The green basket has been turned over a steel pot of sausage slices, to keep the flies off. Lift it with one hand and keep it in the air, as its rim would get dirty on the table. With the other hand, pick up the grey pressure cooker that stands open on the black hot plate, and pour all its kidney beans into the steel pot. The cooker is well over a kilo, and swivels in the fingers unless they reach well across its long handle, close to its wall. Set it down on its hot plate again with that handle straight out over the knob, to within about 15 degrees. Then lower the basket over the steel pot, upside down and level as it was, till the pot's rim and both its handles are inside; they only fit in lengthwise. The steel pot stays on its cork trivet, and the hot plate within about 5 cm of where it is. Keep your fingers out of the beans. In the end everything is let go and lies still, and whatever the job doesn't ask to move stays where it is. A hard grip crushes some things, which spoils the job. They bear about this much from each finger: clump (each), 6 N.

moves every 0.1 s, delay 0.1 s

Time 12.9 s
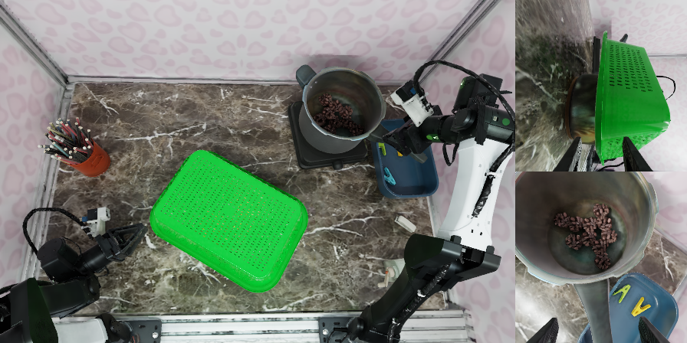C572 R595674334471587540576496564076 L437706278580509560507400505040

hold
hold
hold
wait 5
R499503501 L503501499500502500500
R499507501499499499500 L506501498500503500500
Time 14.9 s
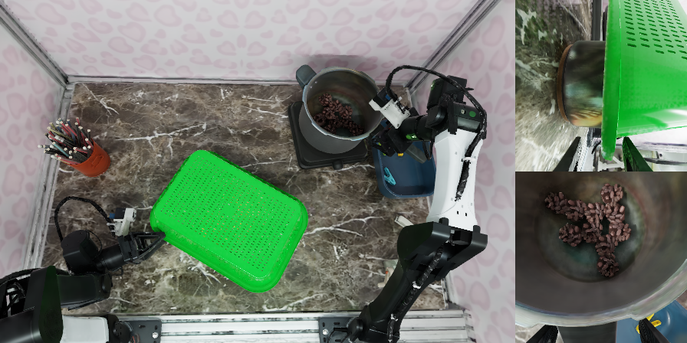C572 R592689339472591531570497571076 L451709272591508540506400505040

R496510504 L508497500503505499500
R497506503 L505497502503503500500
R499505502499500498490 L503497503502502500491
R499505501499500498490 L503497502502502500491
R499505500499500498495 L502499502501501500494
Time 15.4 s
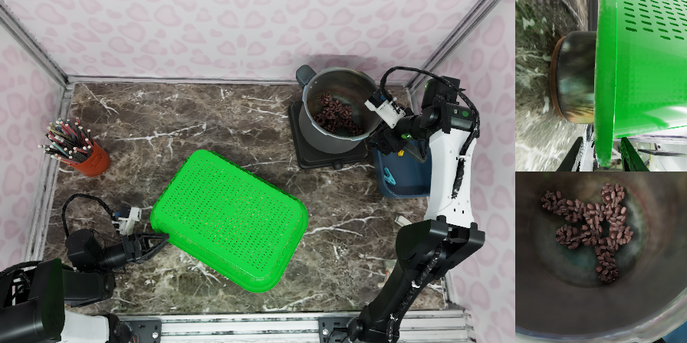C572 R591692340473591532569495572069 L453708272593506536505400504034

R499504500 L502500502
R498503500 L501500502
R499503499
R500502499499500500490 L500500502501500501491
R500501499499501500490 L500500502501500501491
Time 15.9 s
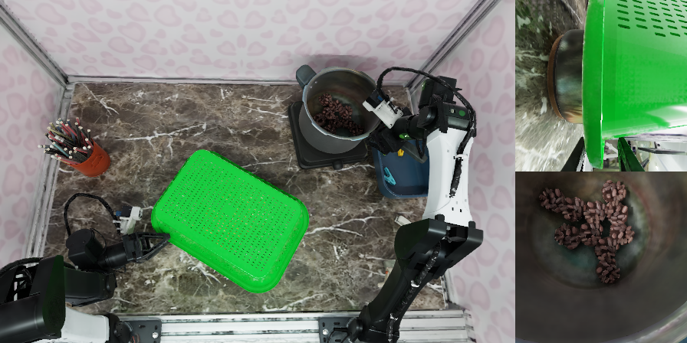C572 R591693340474592531569495572064 L454708272594506535505400503029

R500500500500501500495 L500500502500500501495
R502499501 L499500502
R501499501
R501498501
R501497501501500500460 L499501500500499500477
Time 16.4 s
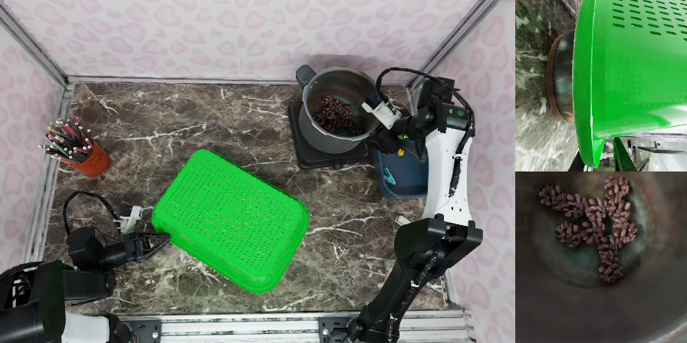C572 R590693339474592530569496572057 L454708272594506534505400503023

R501497501501500500460 L499501500500499500477
R501496504503500500460 L500500500501500500491
R501496504503500500460 L500500500501500500492
R500496504502500500460 L500500500501500500492
R501496504 L500500500501500500492
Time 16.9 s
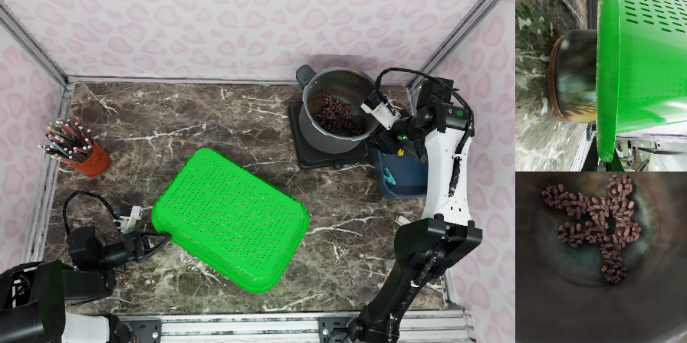C572 R590694339474592529569497573049 L454708272594506534505400504008

R498493504504502500490 L500498499
R495489503505504500490 L500497499
R489481502507509501490 L500490499
R485472502509514502490 L500482499
R479464500511519503490 L500469499502500500492
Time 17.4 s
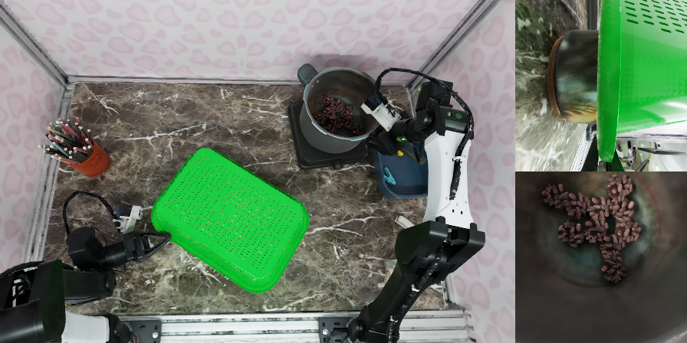C572 R589694338476592530573497569049 L454707273594506535506400502008

R474456501513522503490 L501462498
R473454501513523503490 L500458498497500497492
R476452503514524503490 L498456499495499495492
R483453507514520503490 L498465501494499495492
R488453507514519502490 L495464505494496495492
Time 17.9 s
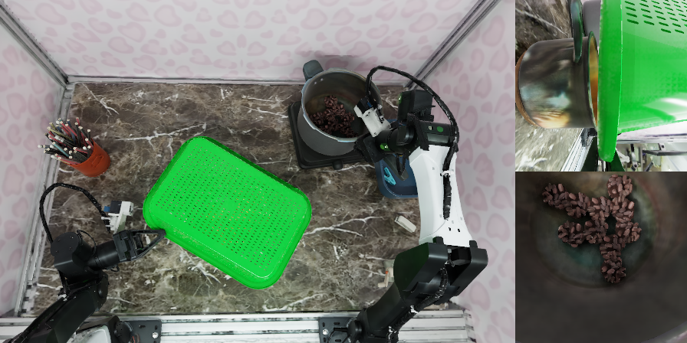C572 R581692331485593532587497548049 L454692273592505539507400495008

R492452505514518502490 L491459510497492496492
R494452503514517501490 L489455512499490498492
R497451503514515501490 L487453514500487498492
R500451504513513500490 L485455516498485497492
R502451504513512500490 L484459517496483497492
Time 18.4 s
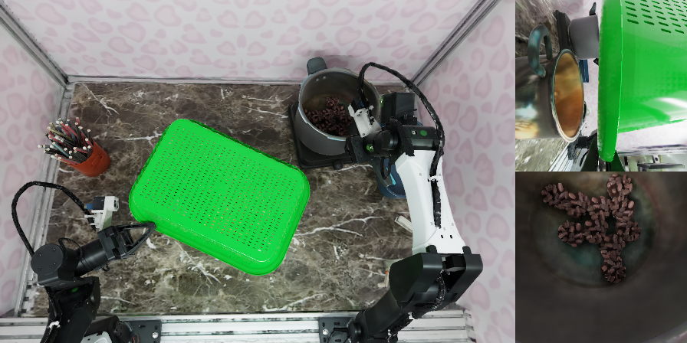C572 R575691329491594533594498534049 L451677275587502549506400494008

R504452505514510500490 L482458519496481496492
R505452505514507500490 L482456519497480497492
R506453505514506500490 L481456519497480497492
R505453506514505500490 L480454519498479497492
R505453506514504500490 L480453518499479497492
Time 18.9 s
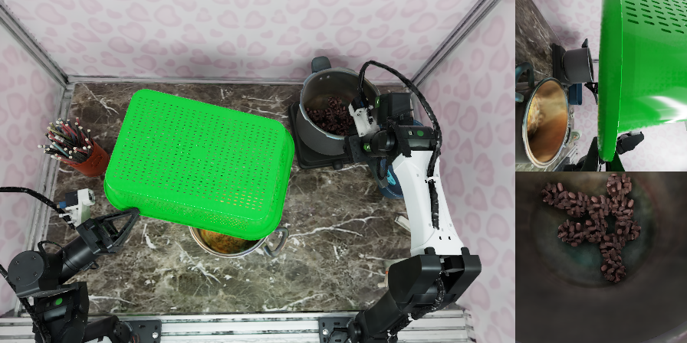C572 R575691329493594533596498528049 L445662281575501566505400496008

R505453506514504500490 L481452517500479497492
R504454507514503500490 L481450516501479497492
R503456510515501500490 L483448514502480497492
R500459514516499501490 L482446513503480498492
R497462519517498501490 L482444512504479498492
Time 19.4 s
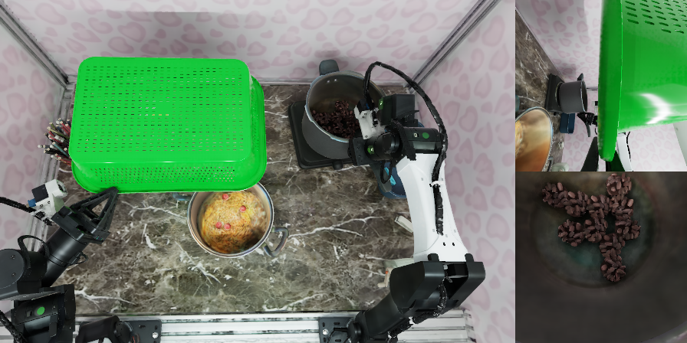C572 R577688325497595530597496523049 L439648288556502583504400499008

R494467522516497502490 L481442511505479498492
R493475522514497502490 L481442511505479498492
R493485520511497502490 L479441510505479498492
R494494516508497502490 L478439510506478498492
R496499513505498501490 L479441508507479498492
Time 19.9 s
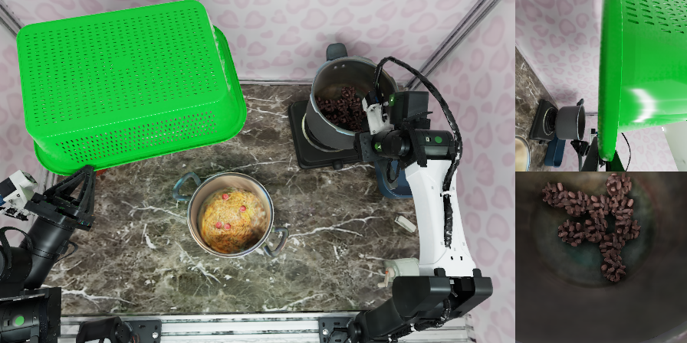C572 R578680327496591540597494522049 L433631294535501593503400500008

R498501510503498501490 L484453503507484498492
R499502509503499500490 L485457500507486498492
R499501509503500500490 L487455498508487498492
R499501509503500500490 L489451498509489498492
R500501509503500500490 L491451496510490498492
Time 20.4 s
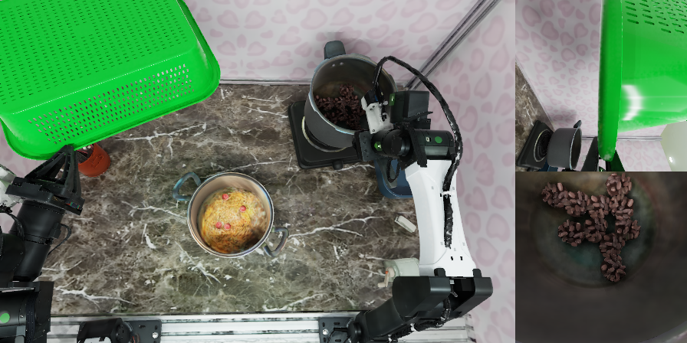C572 R577679328495591541597495524049 L428624299517505598502400504008

R500501509503500500490 L492453494511492498492
R500501509503500500490 L494458493511494499492
R500501509503500500490 L495459492510495499492
R500501509503500500490 L496459492510495499492
R500501509503500500490 L497457492511496499492
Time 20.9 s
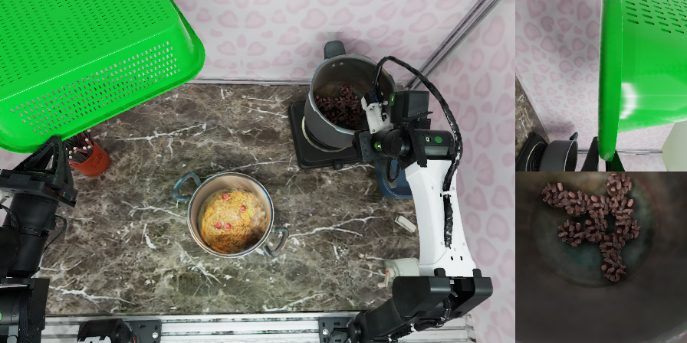C572 R577679328495591541597495524049 L425620301508505600502400505008

R500501509503500500490 L497457492512496499492
R500501509503500500490 L497458491512496499492
R500501509503500500490 L499460490512497499492
R500501509503500500490 L500462489512499499492
R500500509503500500490 L500463489512500499492
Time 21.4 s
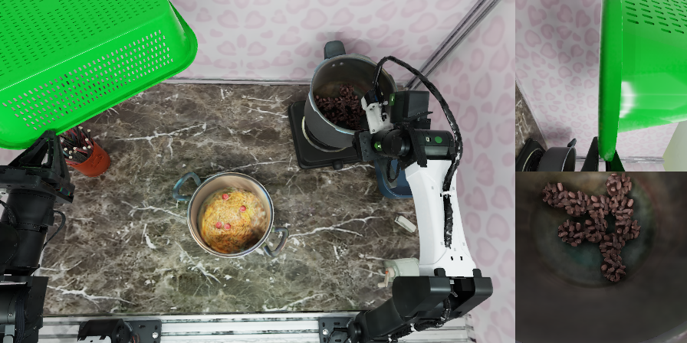C572 R577679328495591541597495524049 L424617302504505600502400505008

R500500509503500500490 L501463489512500499492
R500500509503500500490 L501463489512500499492
R500498508504500500490 L500463489512500499492
R500496508504500500490 L501466490511500499492
R500495508505500500490 L501474492509500499492
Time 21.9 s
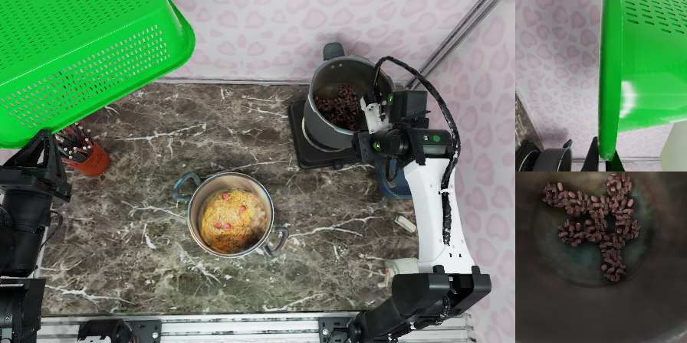C572 R577681328495592540597495524049 L424614301503502600502400502008

R500495508505500500490 L501482494507500499492
R500494508505500500490 L501491497504500499492
R500494508505500500490 L500497499
R500493508505500500490
R500493508505500500490 L500503501
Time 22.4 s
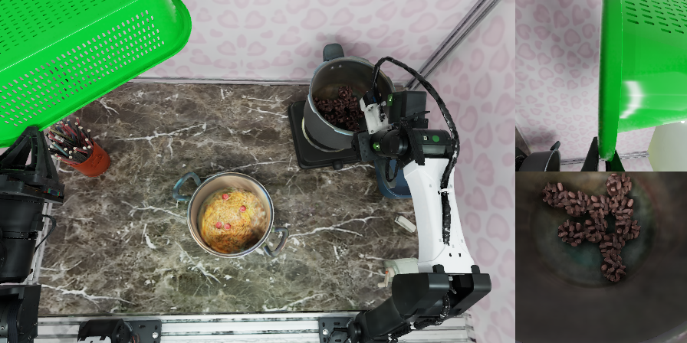C572 R577681328495592540597495524049 L425607299503494600501400494008

R500493509505500500490 L500503501
R500493509505500500490 L500503501
R500493508505500500490 L500503501
R500493509505500500490 L500503501
R500493509505500500490 L500503501
R500493509505500500490 L500503501
R500493509505500500490 L500503501
R498493508505498499490 L500503501
R496493507505496499490 L500503501
R491493505504490498490 L500503501
R487494502503484498490 L500503501
R482494500502478497490 L500503501
R477494497501474497490 L500503501
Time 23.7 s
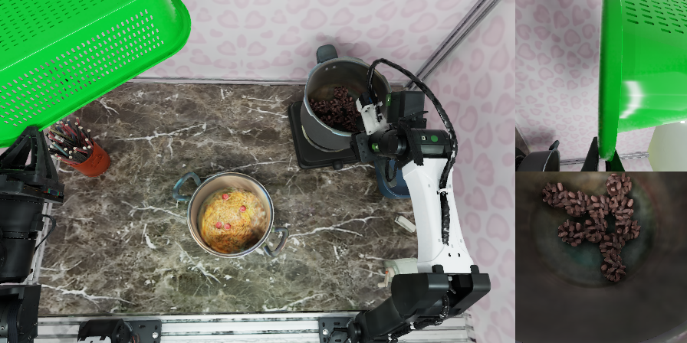C572 R575681328494592540595493531049 L424607299503494600500400494008

R474493496502471496490 L500503501
R473491496503470496490 L500503501
R473488499506470497490 L500502501
R473485501509471498490
R472483502511471499490
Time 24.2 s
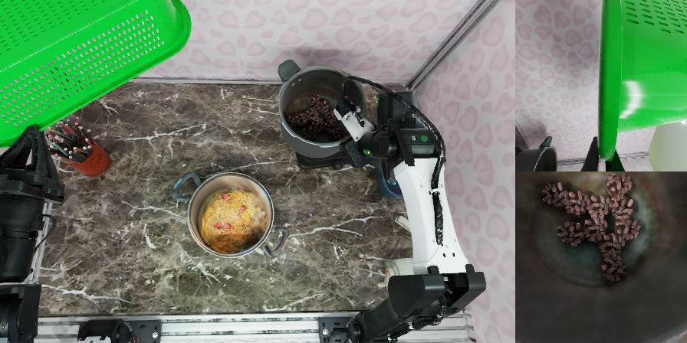C572 R568682326488592537579486560049 L424608299503495600500400495008

R471480504514472500490
R469477505516472501490
R467475504518472503490
R465472502519472504490
R464470502520472505490
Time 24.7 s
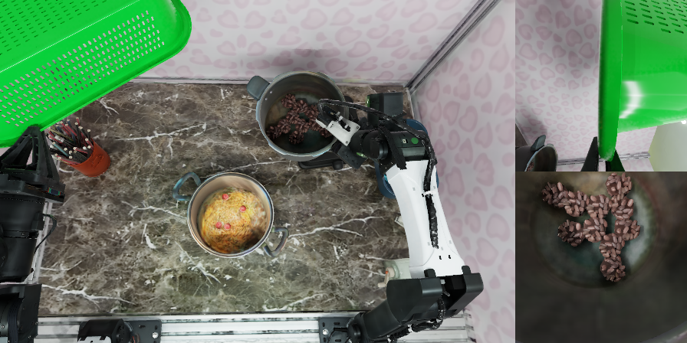C572 R561680328483589542554473579049 L424608299503495600500400495008

R462469502521472506490
R460468503522472507490
R459468503522472509490
R458467502522472510490
R457466502523473511490
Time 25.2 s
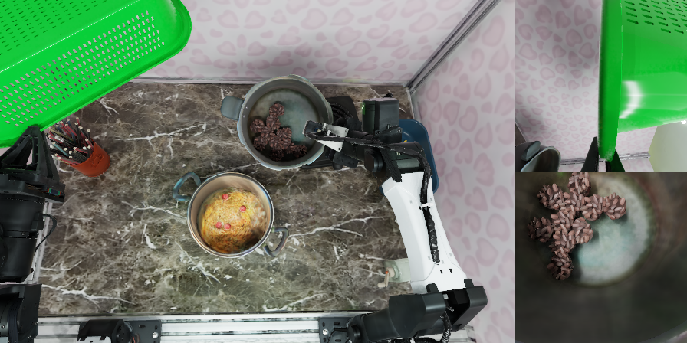C572 R553676330472581552527455585049 L424608299503495600500400495008

R456464500523473512490
R454462499524473513490
R453460497524473515490
R452459496525473516490
R451458494525473516490
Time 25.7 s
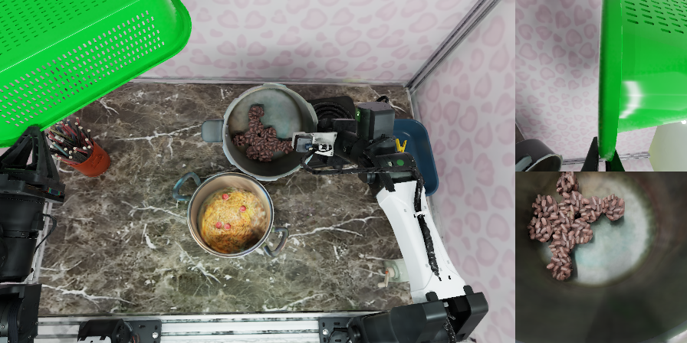C572 R544673332457568559505436577049 L424608299503495600500400495008

R450457493526473517490
R450457492526474517490
R450456490527475518490
R450455489528476519490
R451453488529478519490
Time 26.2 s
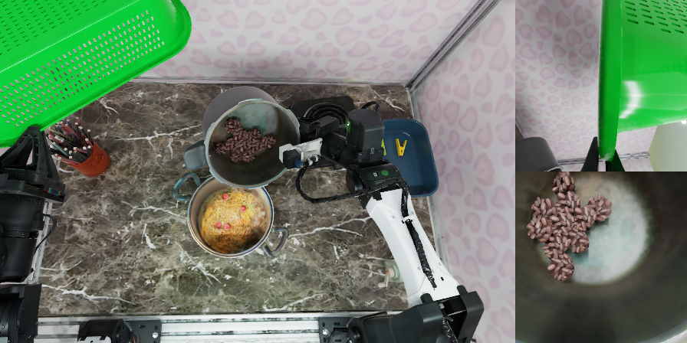C572 R531670332439550562492419558049 L424608299503495600500400495008

R452451488530480520490
R456448488531483521490
R459447488531486521490
R464447489531490522490
R470449490530494524490
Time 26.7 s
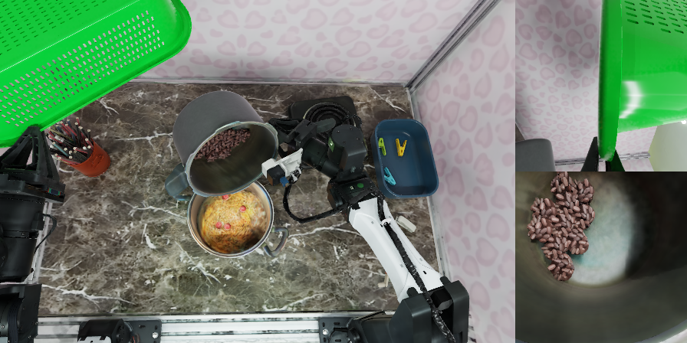C572 R516665329424523561493404528049 L424608299503495600500400495008

R480453491528499525490
R490458493525503527490
R503463495522508527490
R514465497519512528490
R524464499516515528490
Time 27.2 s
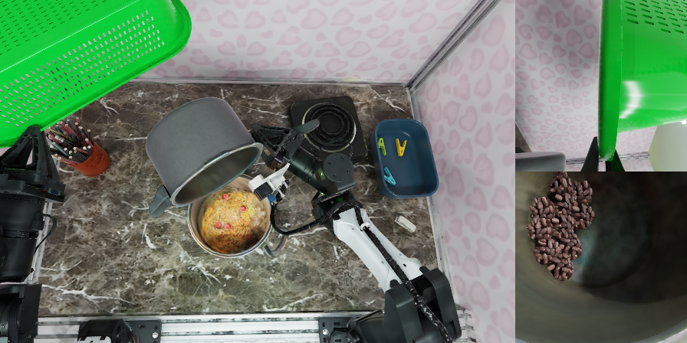C572 R506655322417490556508400494049 L424608299503495600500400495008

R531462502514518529490
R535460504511519529490
R538461505509520529490
R538465506506520529490
R538467506504519528490
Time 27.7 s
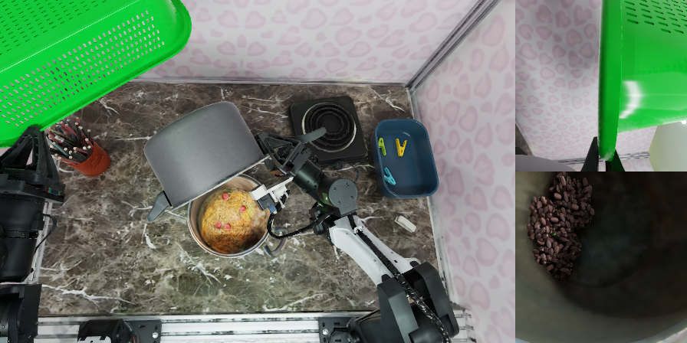C572 R509648317423468555520406473049 L424608299503495600500400495008

R539467506503519528490
R540462503505519529490
R540457500507518529490
R541451496509517530490
R541447493511516530490
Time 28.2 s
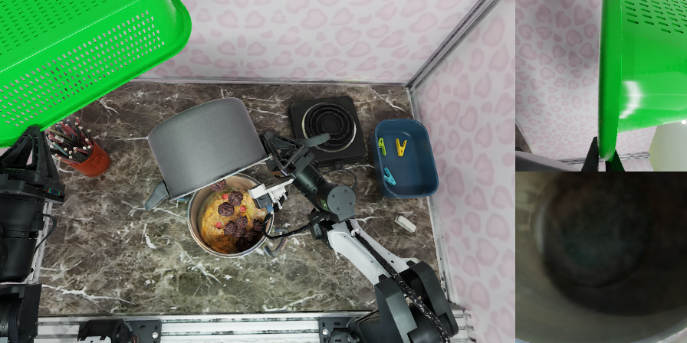C572 R512649318429466562522406473049 L424608299503495600500400495008

R541445490513515530490
R541442487515514529490
R541439484516514529490
R540439483517513529490
R538438482517512528490
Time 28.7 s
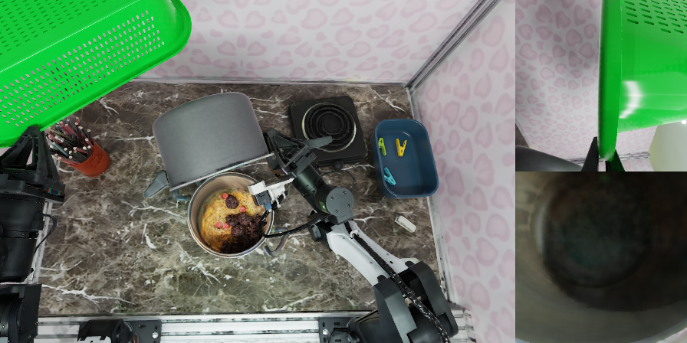C572 R513650319434466567522406474049 L424608299503495600500400495008

R537439482518510528490
R536442483517510527490
R535444484517509526490
R532449487515507524490
R528454491513505522490
R521462496509502518490
R513471501505499515490
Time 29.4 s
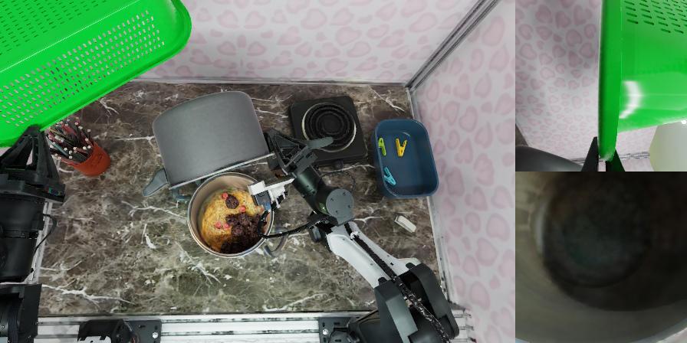C572 R513649319435465567523406473049 L424608299503495600500400495008

R505480508500496510490
R498488516495494506490
R493496524488494502490
R490510531479495498490
R495525536471497494490
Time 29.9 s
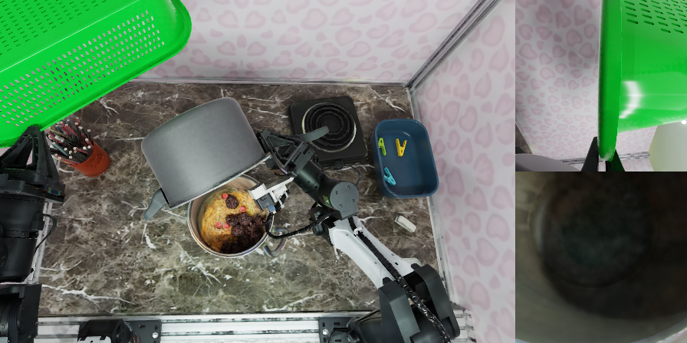C572 R509644317423465553522407471049 L424608299503495600500400495008

R501535540465500491490
R511538540463504490490
R518534537464508490490
R520526530469509493490
R520518523474510495490
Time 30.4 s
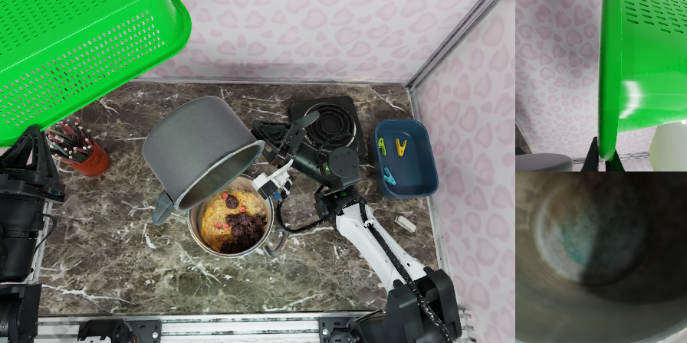C572 R507651323414493550507400497049 L424608299503495600500400495008

R518510516478509497490
R516502512482508499490
R516496511484507500490
R516493510486507501490
R516492508486507501490
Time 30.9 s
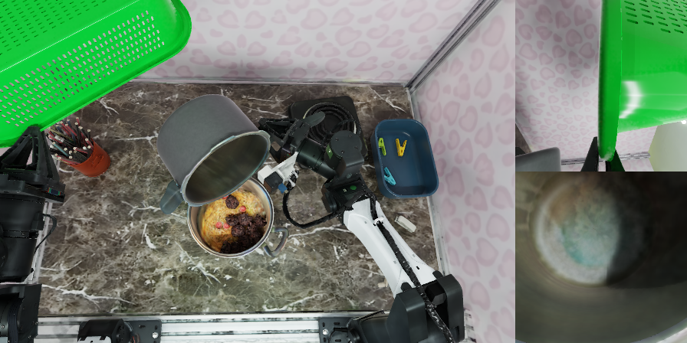C572 R511658327416510554498401515049 L424608299503495600500400495008

R512492506488506502490
R508491504490506503490
R506491504492505504490
R505490504493505504490
R505489504494505504490
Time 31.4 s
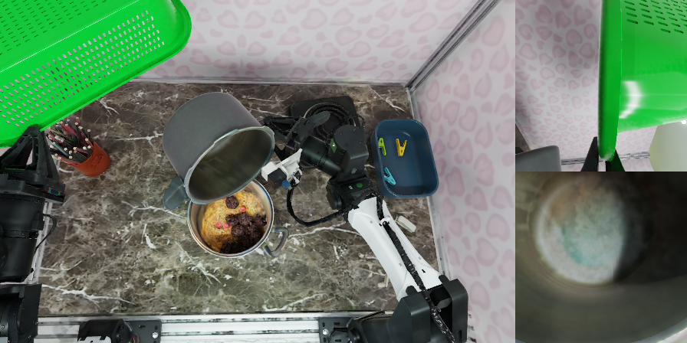C572 R513659328417516554495402521049 L424608299503495600500400495008

R505488504494505504490
R505488504495505505490
R504490503495503505490
R502494502496502504490
R501498501497501503490
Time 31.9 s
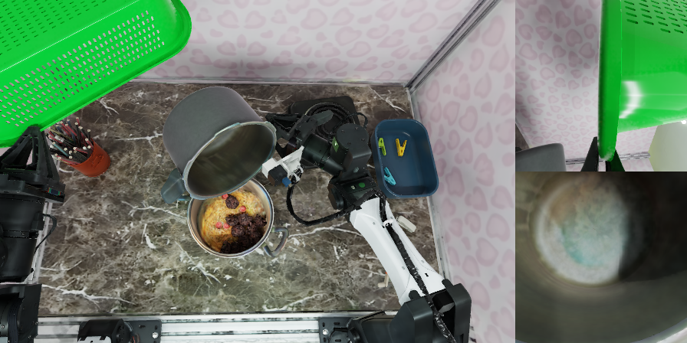C572 R514656329419516557498403524049 L424608299503495600500400495008

R500501500497501502490
R500503500
R500503500
R500503500
R500502500
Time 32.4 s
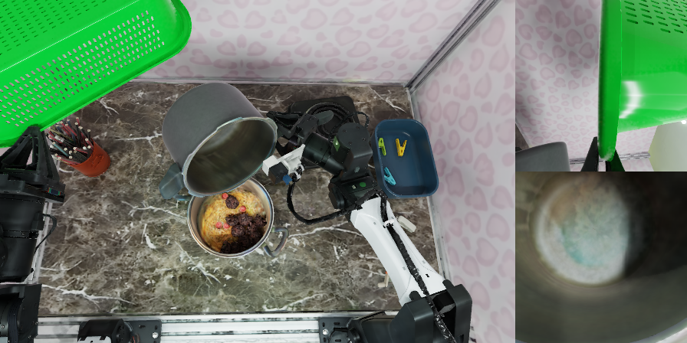C572 R515656329420515557501404527049 L424608299503495600500400495008

R500502500
R500502500
R500503500
R500502500
R503503500499501500490
R506503500497502500490
R513505500492505502490
R520506500488509504490
R528509500482513505490
R533512500478515506490
R534516501475516507490
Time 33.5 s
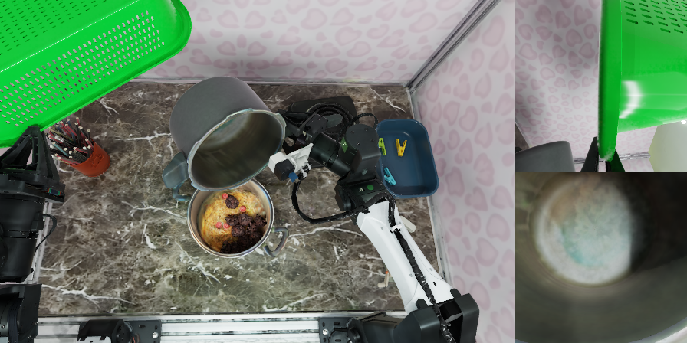C572 R521654329424517563507406534049 L424608299503495600500400495008

R534521502473517507490
R533525503472517507490
R531526503472516506490
R530523503473516506490
R529516503475515506490
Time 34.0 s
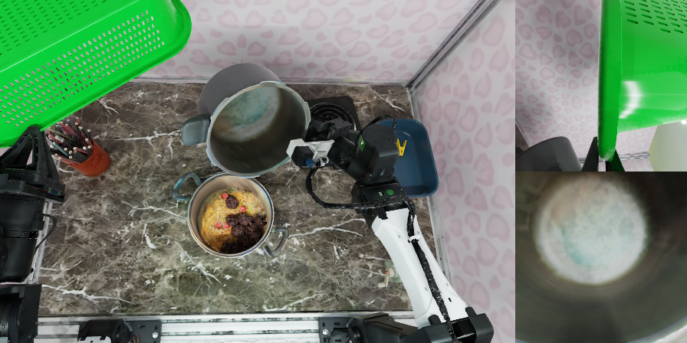C572 R534660330438533571524422557049 L424608299503495600500400495008

R527507504479515507490
R525500505482515508490
R522499506483515508490
R520502507483514507490
R518505508483514507490
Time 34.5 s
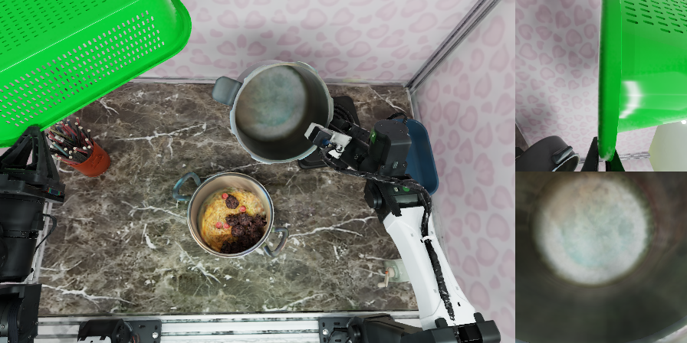C572 R548666330455551573546444569049 L424608299503495600500400495008

R518511509483515506490
R517518511482516505490
R518523511482516505490
R519526511481517504490
R519525510482517503490
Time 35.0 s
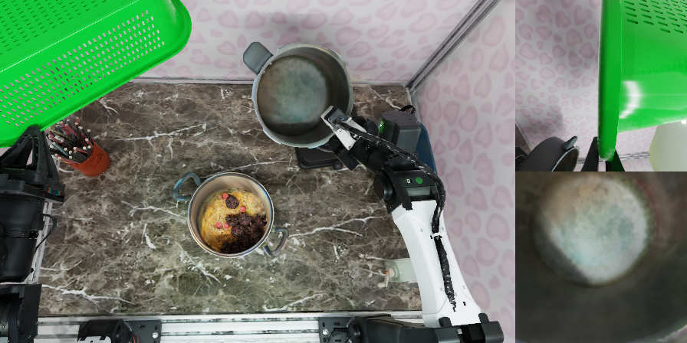C572 R557668331469564570567463564049 L424608299503495600500400495008

R519522510484518502490
R518520510485518501490
R518519509485517501490
R518519508485517500490
R519521506485517500490
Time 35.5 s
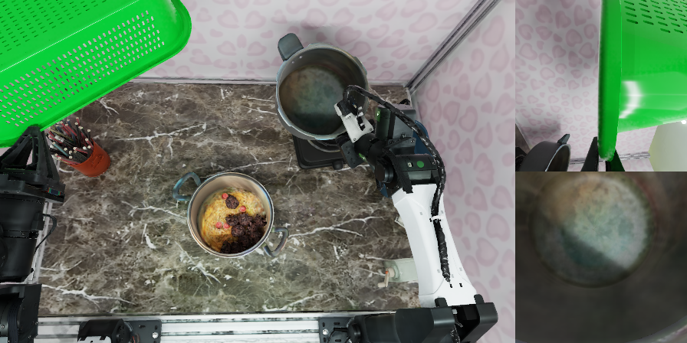C572 R565675330486579560585479548049 L424608299503495600500400495008

R520524503484517499490
R520526501483516498490
R520528499482515497490
R518530498484512496490
R515531497486508496490
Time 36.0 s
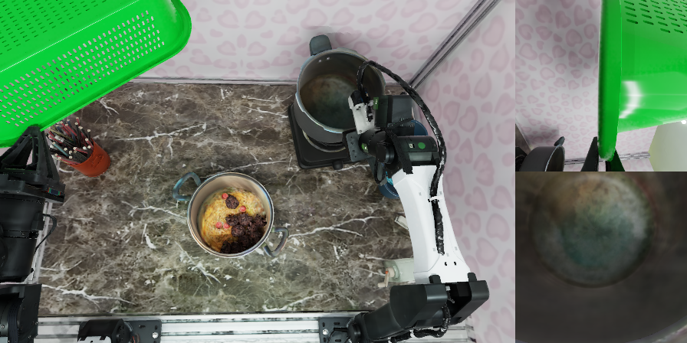C572 R571680330497588547596489525049 L424608299503495600500400495008

R511531498490503495490
R508530500492499495490
R505528503495496495490
R504530503496494494490
R504531503496493494490 L502504498499502501492
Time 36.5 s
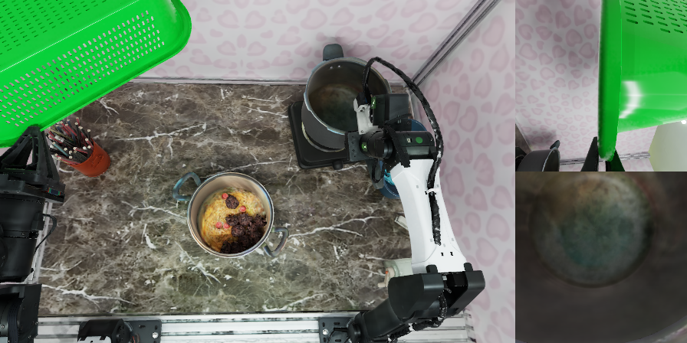C572 R573684329501591541599492515049 L424608299503495600500400495008

R504528502496493494490 L503508497499504501492
R504522503496493494490 L507519493499509501492
R504518505498492494490 L513528489499514501492
R504524498493494495490 L517533486499518501492
R503532489488497497490 L522532484500522501492
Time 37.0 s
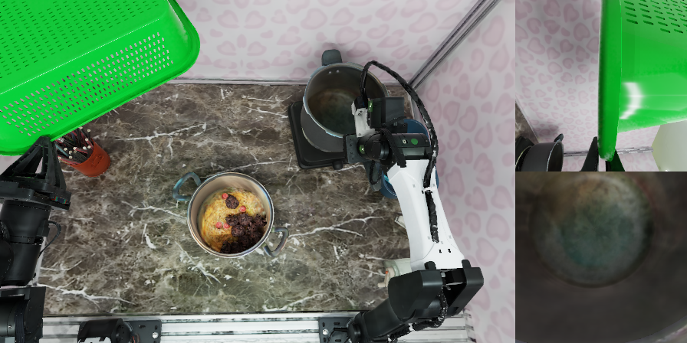C572 R573687328501592539599493514049 L425616297509498600501400498008

R503534486486497497490 L521520487501520500492
R503539481483497497490 L523520485502521500492
R502543476481497498490 L524522484502522500492
R502542477481496497490 L520520485502519500492
R502538480483494497490 L521523485501520499492
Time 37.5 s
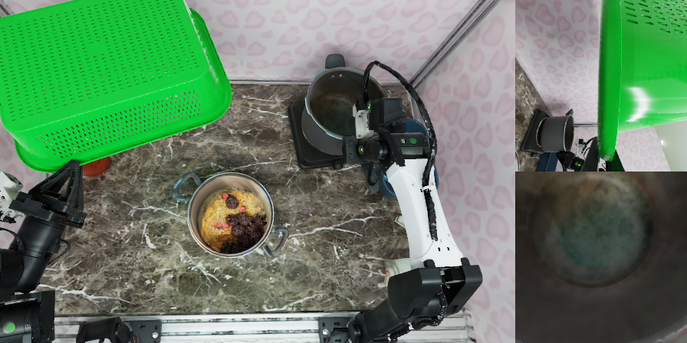C572 R573690326501594535600496509049 L431629293530501595501400501008

R503533484486493496490 L522525484501521499492
R503532485487492495490 L519522485501518499492
R504532485486491495490 L520525483500520500492
R504532485486491495490 L520526482500521500492
R504532485486491495490 L517523484500518500492
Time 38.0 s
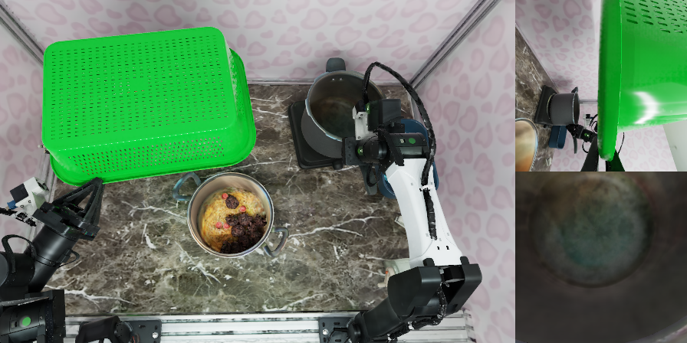C572 R573691325500594533600498507049 L436640288549501587501400501008

R504531485487492495490 L519528483499520500492
R503530485487492495490 L520530482499521500492
R503528482486494496490 L516527484499518500492
R502525478486495497490 L517531483498519500492
R502522476486496497490 L518533482499520501492
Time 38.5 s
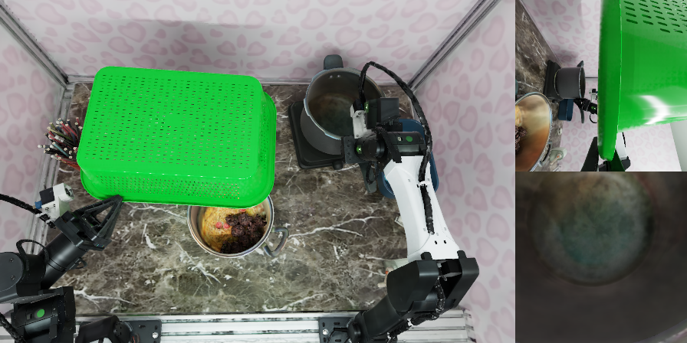C572 R574693328500594534599495511049 L442651283567502575501400501008

R501520478487497498490 L515530485498517501492
R500509488495499500527 L515534484497518501492
R499499498502501502527 L516536483497520501492
R498497500504502502524 L514532484497517500492
R498491503505503503500 L515536483496518500492
